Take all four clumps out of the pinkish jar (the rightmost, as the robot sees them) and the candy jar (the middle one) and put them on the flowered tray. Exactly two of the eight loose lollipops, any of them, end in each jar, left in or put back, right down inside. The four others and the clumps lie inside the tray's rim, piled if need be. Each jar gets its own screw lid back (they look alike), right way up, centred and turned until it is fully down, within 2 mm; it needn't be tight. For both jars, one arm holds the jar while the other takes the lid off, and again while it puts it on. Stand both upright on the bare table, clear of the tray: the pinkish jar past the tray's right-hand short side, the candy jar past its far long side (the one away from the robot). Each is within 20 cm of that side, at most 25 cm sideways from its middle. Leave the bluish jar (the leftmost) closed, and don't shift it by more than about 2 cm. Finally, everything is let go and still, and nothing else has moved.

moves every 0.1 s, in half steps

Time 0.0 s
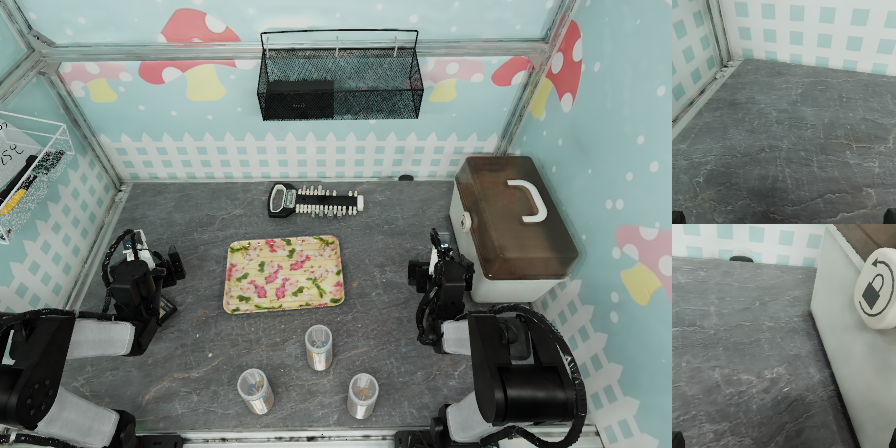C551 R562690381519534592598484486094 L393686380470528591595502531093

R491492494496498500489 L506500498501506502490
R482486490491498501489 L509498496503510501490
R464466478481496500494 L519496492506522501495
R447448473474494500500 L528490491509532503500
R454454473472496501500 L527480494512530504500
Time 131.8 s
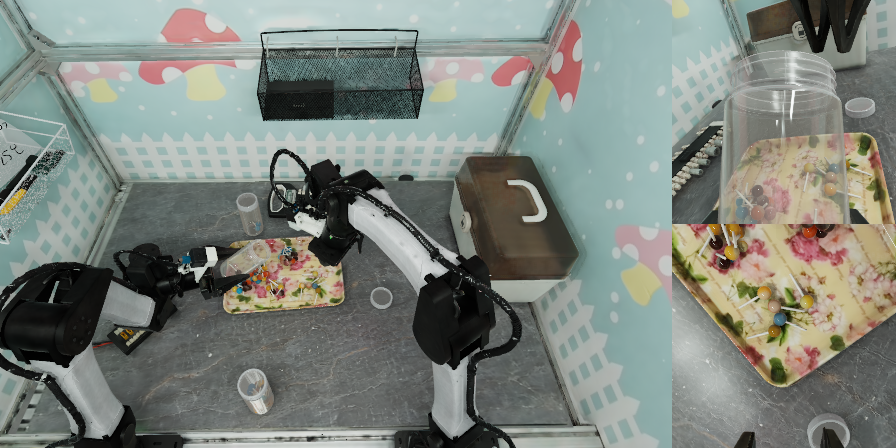C551 R496676369482597514556498583028 L451680370594505534532526409055

R483594514487556492500
R482582512488542493500
R482590509486542490500
R485588510487542492500
R487580509487538492500
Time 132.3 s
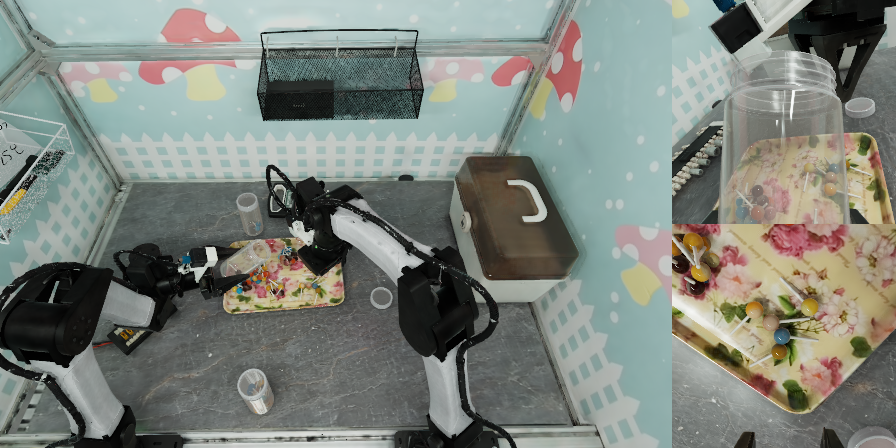C551 R492688369489599511575501566028 L451680370594505534532526409055

R491580504487532492500
R495572503490526492500
R497566502493522493500
R498562501493518493500
R498558501493516493500
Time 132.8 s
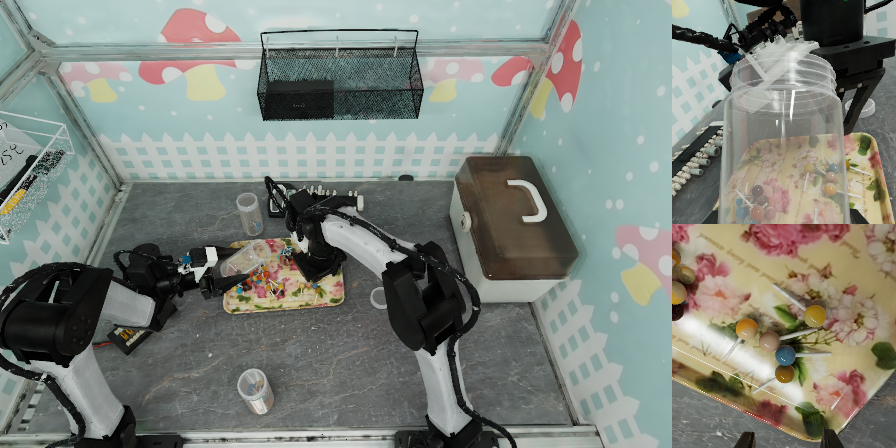C551 R490697370492599509583502556028 L451680370594505534532526409055

R501548502493512493500
R503546501494508494500
R504546500494506494500
R503548498494504494500
R503548498494504494500
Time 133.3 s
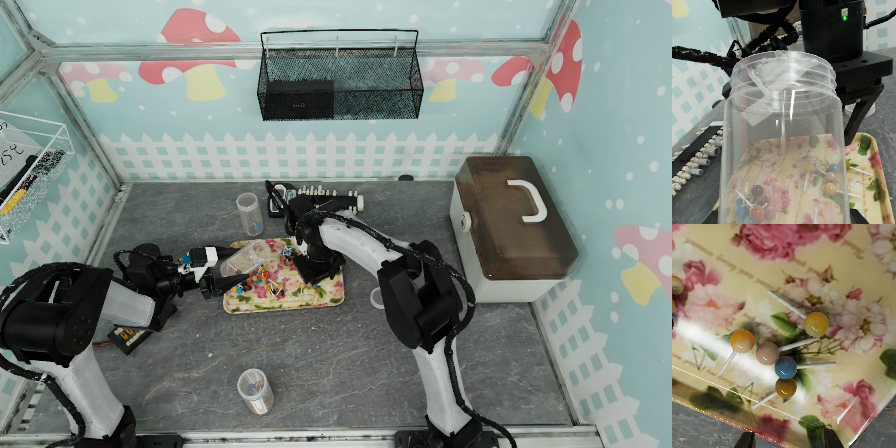C551 R490700370492599510585502553028 L451680370594505534532526409055

R503548498494504494500
R505544497493502493500
R505538497493502493500
R505534497493502493500
R505530497494502494500
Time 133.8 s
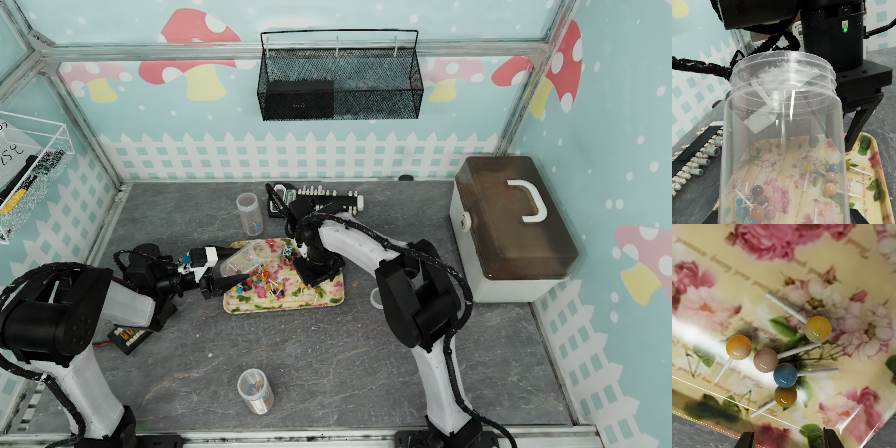C551 R490702370492599509585502553028 L451680370594505534532526409055

R505530497494502494500
R505530497494502494500
R505526497494502494500
R505516497
R502504499
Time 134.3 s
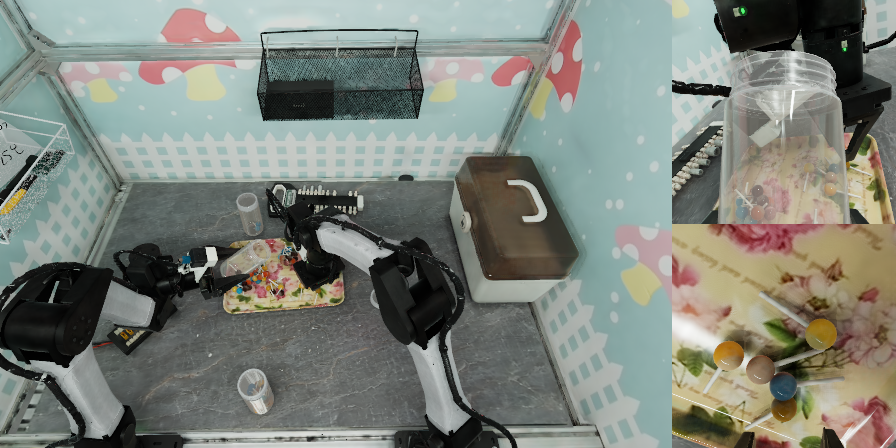C551 R490706370494600507585501552028 L451680370594505534532526409055

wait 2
R502506499499500498500
R502516499496500498500
R502524499495500496500
R500528500495500496500
R498524501495500496500
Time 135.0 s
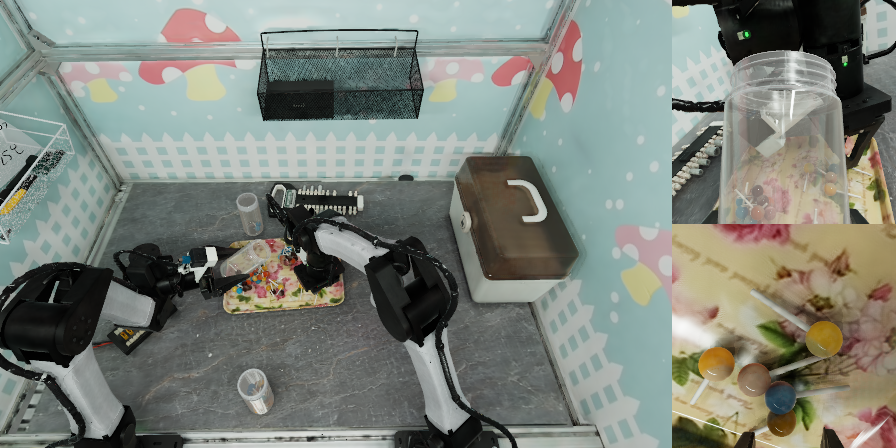C551 R491710369497600504585501552028 L451680370594505534532526409055

R498516504
R496512505499500498500
R494510506
R493510507499500498500
R493506507
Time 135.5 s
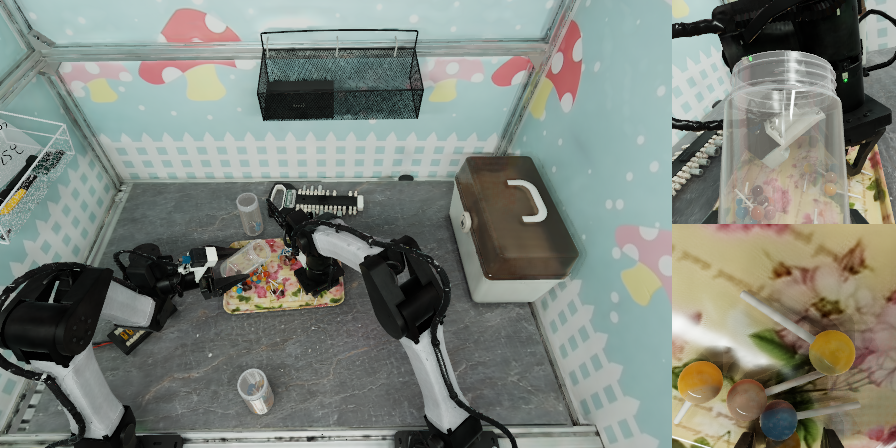C551 R491714369499600502585500552028 L451680370594505534532526409055

R494502509
R494498506
R496498505
R496498505
R496498505
R496498505
R498498504
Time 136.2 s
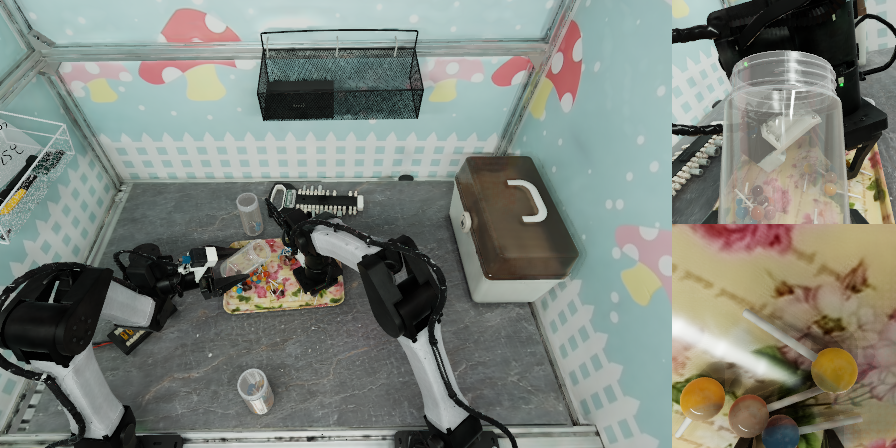C551 R490714370499600502586500552028 L451680370594505534532526409055

hold
hold
hold
R500500500498500501481
R500500500498500501481
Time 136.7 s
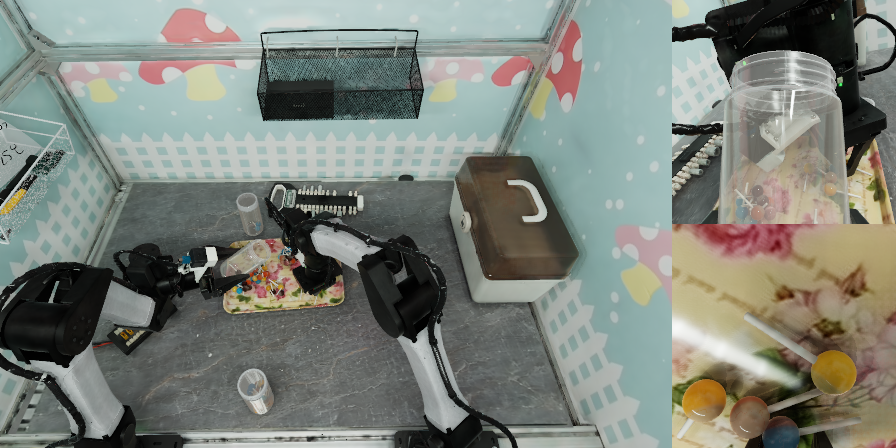C551 R490714370499600502586500552016 L451680370594505534532526409055

R502500499498500501490
R501500497
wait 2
R503484498500500500504
R503470498
R498434497500496507500
R492402498501494516500
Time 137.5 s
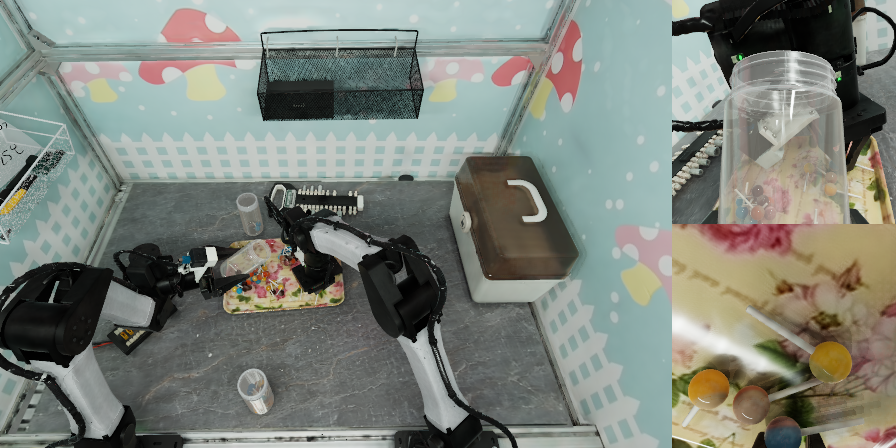C551 R490711370499600501585500552013 L451680370594505534532526409055

R481390500501488531500
R472384497502484544500
R470390498500482552500
R466398496501480557500
R460402493501476557500
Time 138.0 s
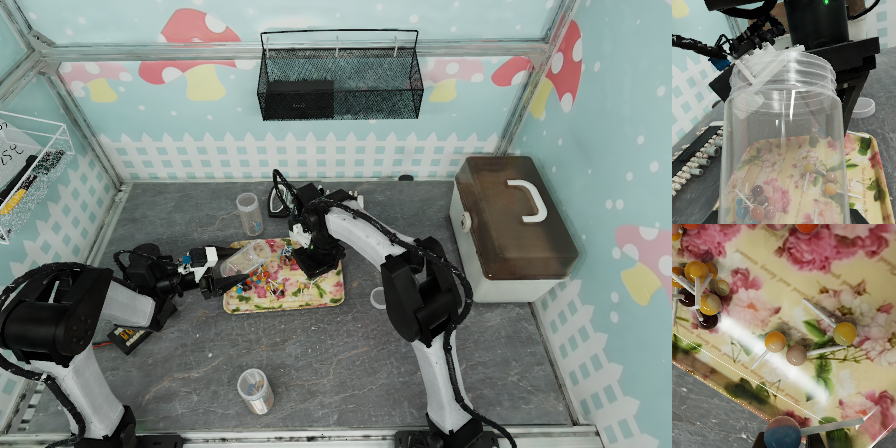C551 R487695370476597499580520557013 L451680370594505534532526409055

R454402492502476558500
R450396489503474560500
R450386492504476562500
R446370497506476565500
R445360495506476565500
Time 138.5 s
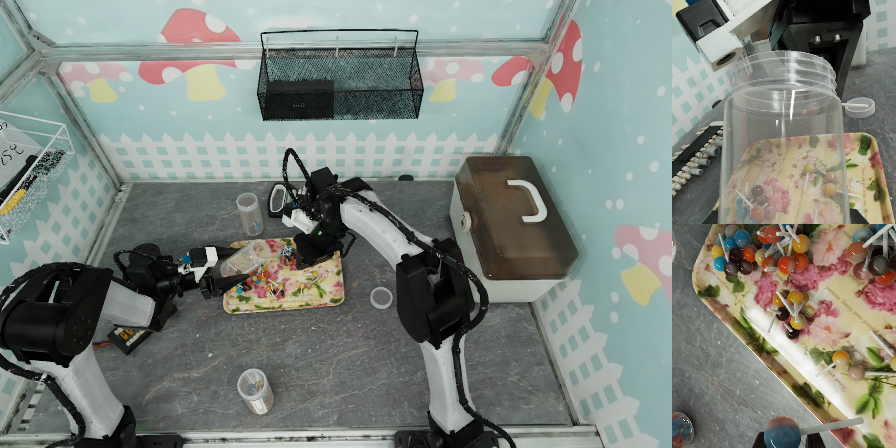C551 R480682370449586492563544564013 L451680370594505534532526409055

R444350491506476565500
R443344485505476563500
R440364481503476560500
R438388481503478556500
R452436481500482540500
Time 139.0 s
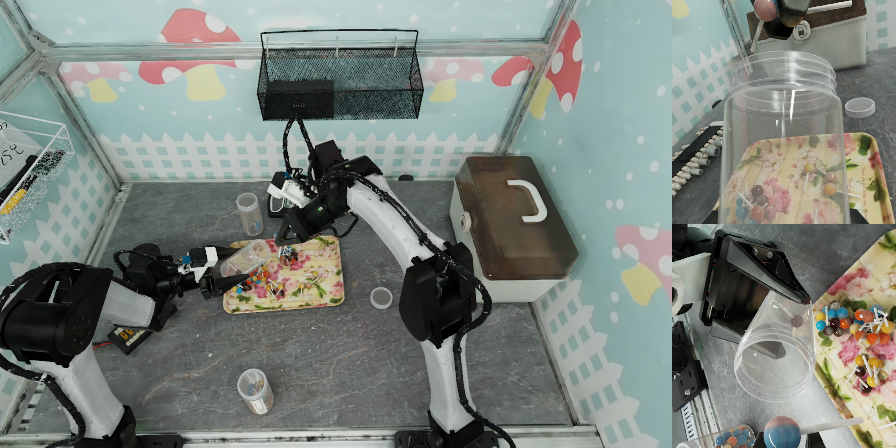C551 R471661370426566487540559570013 L451680370594505534532526409055

R465470487500488526500
R472486494502492518500
R473498496501494513500
R476504496500494512500
R481504496499496510500
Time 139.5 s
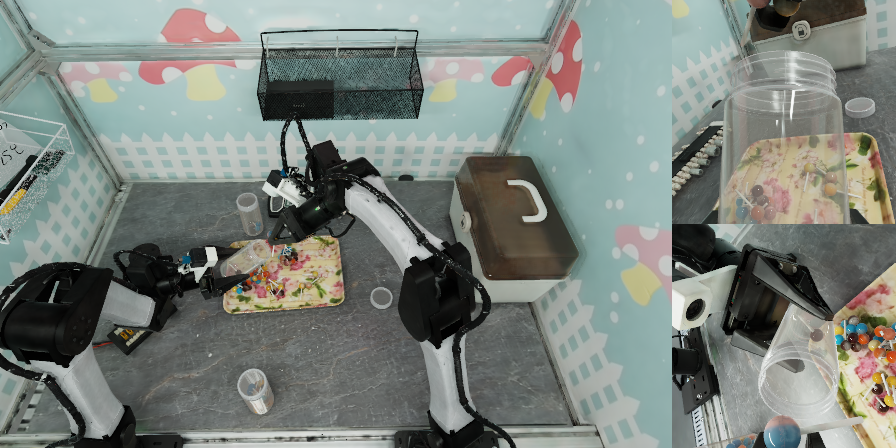C551 R468660369423562486535561571013 L451680370594505534532526409055

R483500496499496510500
R486496497501496509500
R486494497501496509500
R487494494501496509500
R487494494501496509500
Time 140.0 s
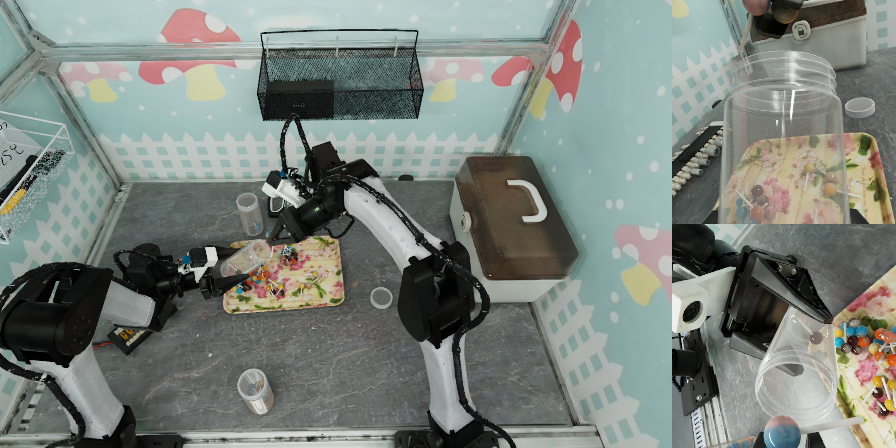C551 R467661369422561485534561571013 L451680370594505534532526409055

R490494495500496507500
R493492497502498506500
R497492499
R500496500
R502494499
